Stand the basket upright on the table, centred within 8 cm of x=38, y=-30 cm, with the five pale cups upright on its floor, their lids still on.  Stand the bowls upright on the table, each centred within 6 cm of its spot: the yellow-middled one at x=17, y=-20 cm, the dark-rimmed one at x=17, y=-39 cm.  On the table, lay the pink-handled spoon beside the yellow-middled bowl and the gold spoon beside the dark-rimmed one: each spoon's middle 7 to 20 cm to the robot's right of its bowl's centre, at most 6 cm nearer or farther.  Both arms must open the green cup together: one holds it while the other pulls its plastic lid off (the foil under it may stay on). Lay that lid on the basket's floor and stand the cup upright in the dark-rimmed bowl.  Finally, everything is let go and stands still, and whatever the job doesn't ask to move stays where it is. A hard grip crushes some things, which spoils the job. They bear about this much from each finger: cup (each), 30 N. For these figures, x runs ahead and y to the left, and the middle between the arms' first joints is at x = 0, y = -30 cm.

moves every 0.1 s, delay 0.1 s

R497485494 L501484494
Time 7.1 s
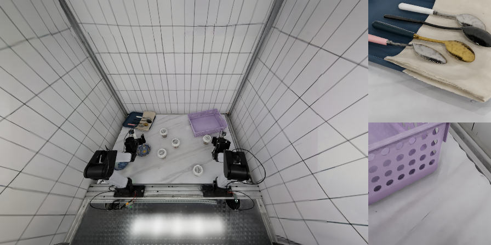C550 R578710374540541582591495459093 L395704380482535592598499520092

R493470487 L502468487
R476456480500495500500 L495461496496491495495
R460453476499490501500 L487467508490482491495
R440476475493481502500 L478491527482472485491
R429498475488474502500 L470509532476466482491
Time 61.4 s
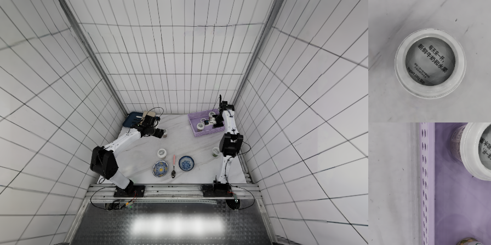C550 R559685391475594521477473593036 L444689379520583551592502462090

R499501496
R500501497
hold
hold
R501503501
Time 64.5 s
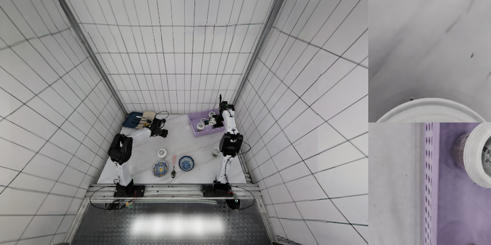C550 R558685391473594520476474594036 L450713394520583552592501462072

L506443505
L514418512
L527416523502487499500
L535434525500474500500
L536474519494469501500
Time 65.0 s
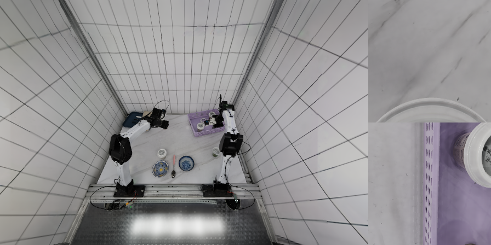C550 R558685391474594520476474594036 L456687404520579558594501466072

L528504511489468502500
L505515500489475504500
L488509493492482504500
L479500488495488504500
L484490493499492502500
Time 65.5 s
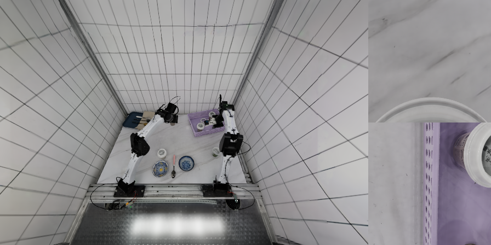C550 R558685391474594520476474594036 L470688410505584555599501489072

L489486497501494500500
L492485498502495500500
L494485500503496499500
L496487501503498499500
L498489500
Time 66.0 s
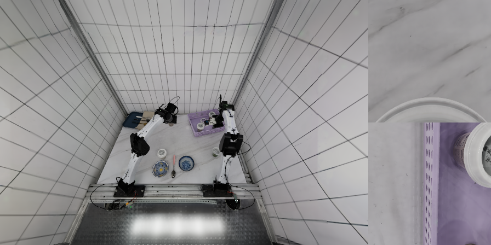C550 R558686390474594520476474594036 L467687409500584554600503495072

L499490499
L500490499
L500493499
hold
L501505500
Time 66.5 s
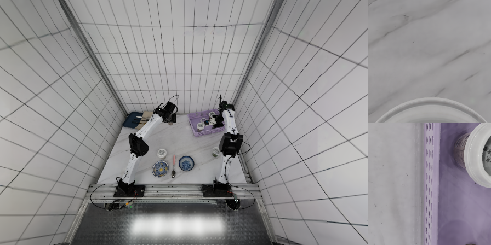C550 R558686390474594519476474594036 L466683409501583556600502496072

L501507501
L501505501
L502502502
L502502501
hold
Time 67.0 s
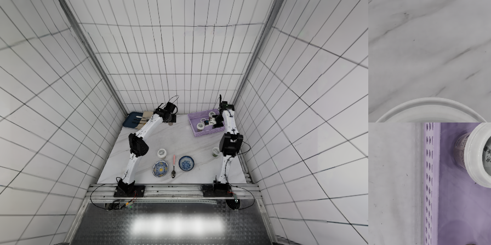C550 R558686390474594519476474594036 L466684409501583555600502496072

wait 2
L500502500
hold
R494517506497500499500 L488502489499497500500
R489534511493500499500 L476502479499495500500
R486546514491500498500 L457498463500491500500
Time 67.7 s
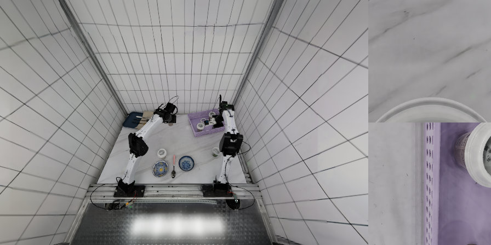C550 R558689391474595517477477594036 L464689405498586551600505496072

R483548515490500497500 L445483460505487498500
R484532512494500497500 L439476458508485496500
R488517510497500497500 L439478459509484496500
R492508508 L439486458508483497500
R494506507500500498500 L439494456505483499500
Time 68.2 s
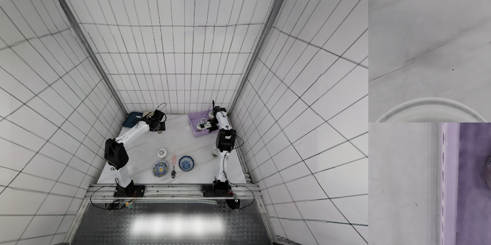C550 R554706394476597504477490597036 L441686385492585552599504510072

R492510505498499498500 L439497455503484499500
R491515504497499499500 L437497453503484500500
R490514503497499499495 L437497451503484500500
R491509502498499499495 L437498450502484500500
R493502503500499499491 L447500458500487500500
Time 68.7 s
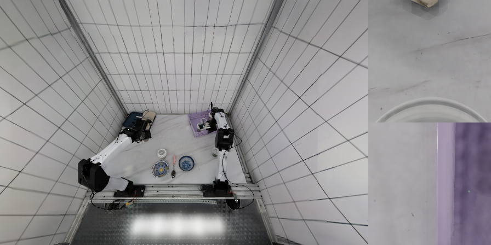C550 R553712394478598500478495597031 L413684363481583553595501532072

R493499503501498499491 L457503464498490501500
R494496504501498499491 L477506478497495501500
R494496504501498500491 L491508487495499501500
R494496503501498500491 L499507494495501501500
R494497500500498500492 L500507496496501501500
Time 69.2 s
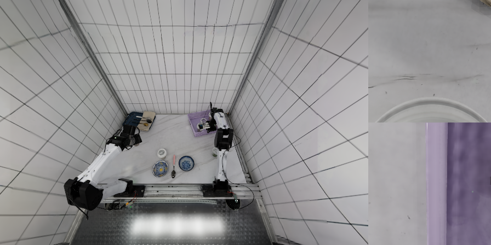C550 R553712395478598501478494597016 L402682355476581553591500541072

R494497499500499500494 L500507496496501501500
R496497499500499500495 L500507496496501501500
R499498500500500500495 L500506496496501501500
R499498501501500500495 L500506497497501501500
R500498501501500500495 L501505498
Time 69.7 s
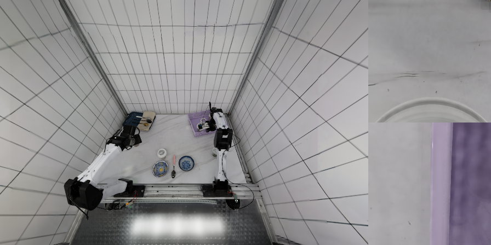C550 R552712395479598500476495597006 L402683354476582551591502540072

R500498501 L501503499
R486496495501503500506
R472494489501505500500
R455492482500508500500
R443490477500510500500
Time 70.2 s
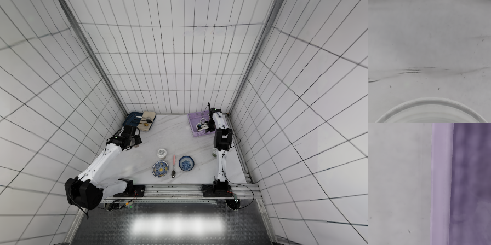C550 R548712394479598501479495598006 L402684354476583550591502540072

R438490475500511501500
R439490473501512501500
R442490474501513501500
R445490475501513501500
R446490475501514501500
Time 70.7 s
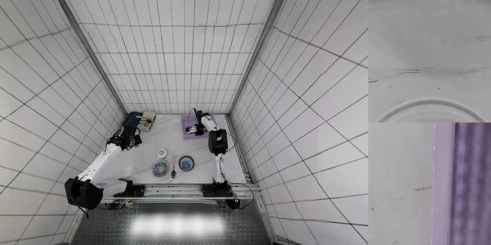C550 R524712384481598503490496599006 L402684354476583550591502540072

R446490475501514501500
R446490474501514502500
R445490474501514502500
R445490474501514502500
R445490475502515502500
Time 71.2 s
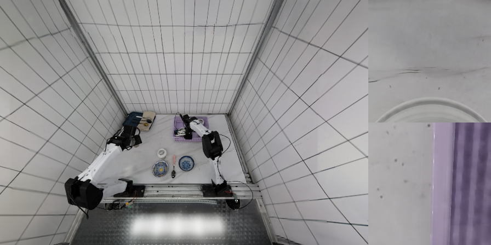C550 R499712374484598506505495600006 L402684354476583550591502540072

R445490475502515503500
R445490478502515503500
R444492481502515503500
R443495484502516503500
R447500486502515503500
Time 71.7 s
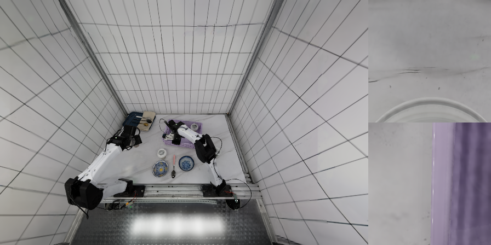C550 R477711362486599508519494598006 L402684354476583550591502540072

R452501487502514503500
R470499493501510503500
R484498499501507503500
R494499503501505503500
R497499504501504503500
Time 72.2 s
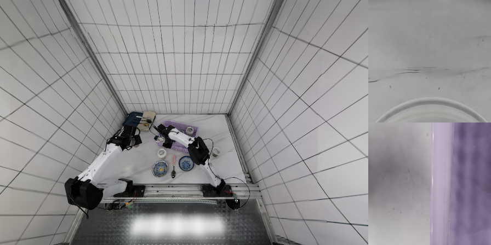C550 R466712358487599511527493596006 L402684354476583550591502540072

R497499504501504503500
R497499504501504503500
R497499504500503503500
R497499503500503502500
R498499502
R498499502
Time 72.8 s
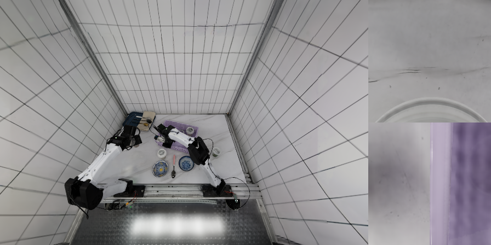C550 R465712358486598512529492595006 L402684354476583550591502540072

hold
hold
hold
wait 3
R498499499
R499499499
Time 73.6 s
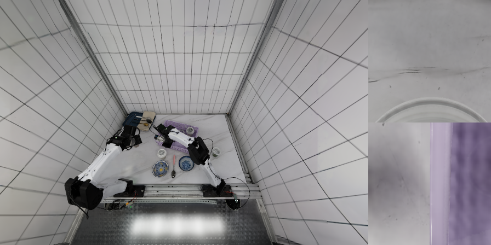C550 R465712359486598512531492595006 L402684354476583550591502540072

hold
R499499499500499501527
R499499499500499501527
R501499500501498500517
R504500503502498498500
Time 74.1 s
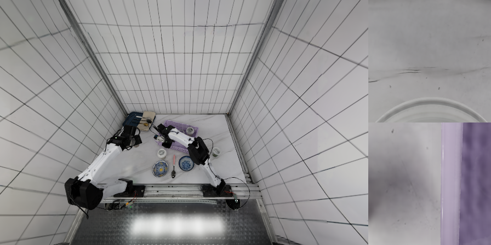C550 R463712357483598510532496595032 L402684354476583550591502540072

R514487500503498498500
R524475496503498498500
R544459490503498497500 L508492507500501500500
R561444486503498498500 L515484514500503500500
R570449484503510500540 L535484532500507500500
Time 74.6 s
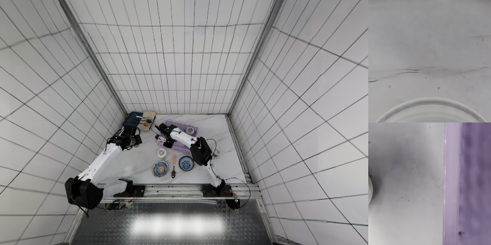C550 R472704355483598511532495595032 L404684355477583550592503538072

R573461483503521501540 L550487545501509499500
R577481480502530502540 L560494552500511500500
R579492481502537503520 L562497555501511500500
R583494484503541504510 L562494557502511499500
R583491487505543505500 L562491558503511499500
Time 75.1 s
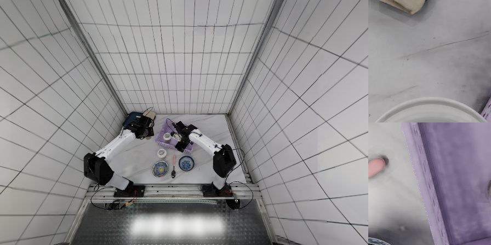C550 R502693346484597517563497578090 L428683376485585551598504522072

R582490488507543505500 L562491558503512499500
R583493486507543504500 L563494556502513499500
R584495484507542502500 L562504551500515500500
R585497483507542501500 L562513548498517501500
R586497481506541500500 L551537537497515502500
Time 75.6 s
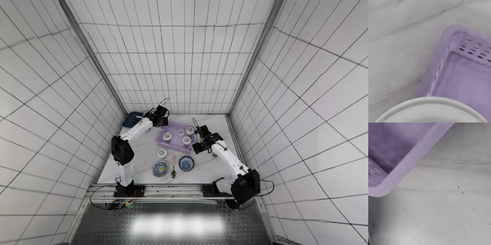C550 R530689340489594532593499537090 L452682399495582558600501508072

R587499478504541500500 L541556529496511502500
R573501480502534499500 L524564514496507502500
R557503481501526499500 L516559511499504500500
R531506487499514499500 L510542507502503498500
R514507491498505498500 L508530507503502497500
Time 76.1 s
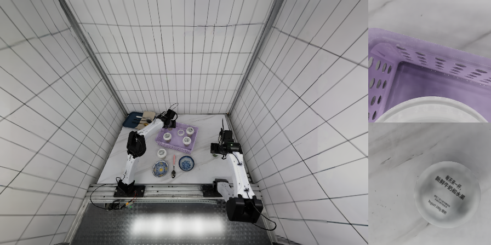C550 R560686335505591541599501487090 L464704407497585553600505498072

R504507494 L507520507503502497500
R502506495 L506516506502502498500
R502506495 L505515504
R502506495 L504515502
R502505495 L502514500
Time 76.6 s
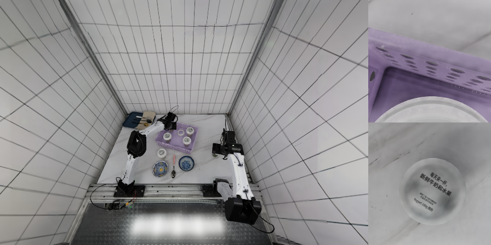C550 R561687334506591540599501483090 L465710409500583556600502498072

R501503497 L502512499
R501501498 L502510499
L502509499
L501509499499501500514
L501509499499501500512
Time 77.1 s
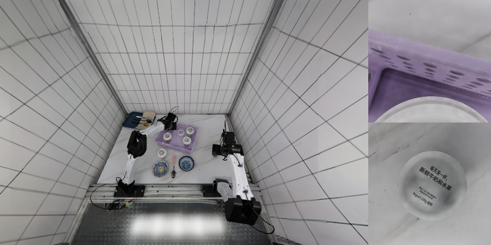C550 R561687333506592540599500485090 L465711410500583556600502497076

L500509498498501500507
L500509496
L499508496
L499507496
L499504497
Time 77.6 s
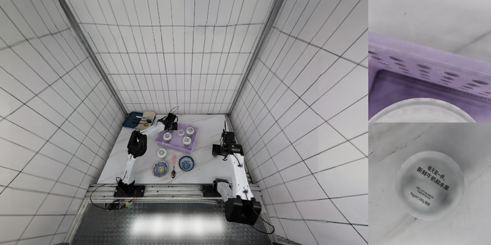C550 R562688333507592539599499484090 L466712409501583556600501496084

L499502498
hold
hold
hold
hold
hold
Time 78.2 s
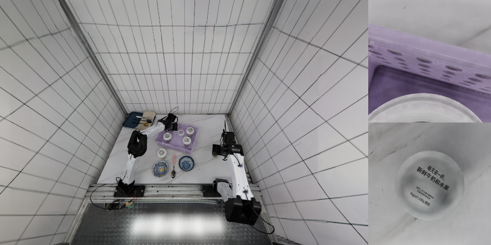C550 R562688333507592539599499484090 L466713409501583555600502496084

hold
hold
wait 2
L500480500
L500462499
L496442480500502500506
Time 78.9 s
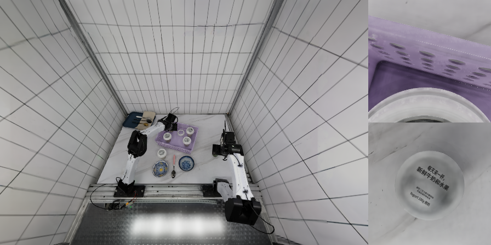C550 R562688333507592539599499484090 L465712408500585553600503496084

L493430461500503499506
L486441432497505500500
L484449416497507499500
L482465408497507498500
L482475410497507498500
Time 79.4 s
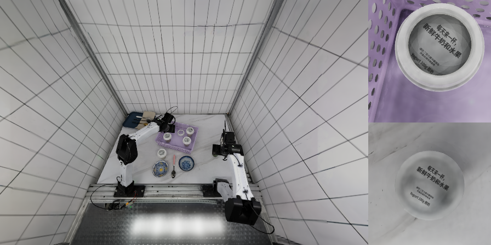C550 R562688333507592539599499484090 L461696387501587549599504490090

L482480412497506498500
L483480413497505498500
L482480412496504497500
L480482411496504498500
L480486423496502498500
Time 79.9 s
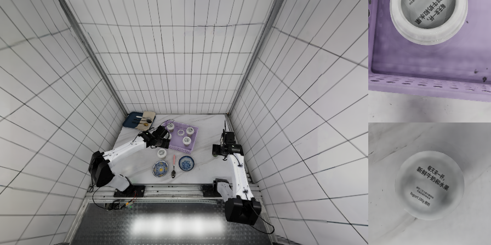C550 R562688333507592539599499484090 L454689347507590543597503476090

L480490435495501499500
L484494462497498500500
L488498481498496501500
L492499493499496500500
L494499497500496500500
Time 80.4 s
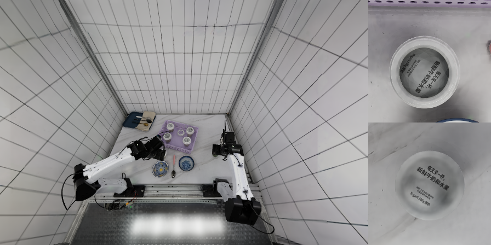C550 R562688333507592539599499484090 L451687331509592539596502473090

L494498499500497500500
L495498499
L496497499
L497497499
L498497500
